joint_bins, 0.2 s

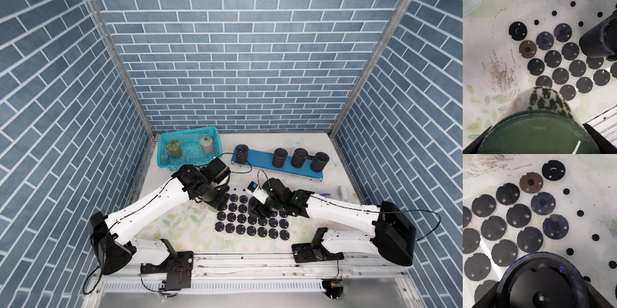R joints 48 66 34 -20 -2 -3, 191 -77 92, 36 47 -81, 79 -61 -1, 69. L joints -52 75 73 -70 -5 -16, 181 101 202, 25 -17 -95, -58 -82 0, 78. Camera -154 53 883, 63 -3 -78, -6 -100 -1

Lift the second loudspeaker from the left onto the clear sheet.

129 128 128 128 129 129 171 128 128 128 128 128 128 188
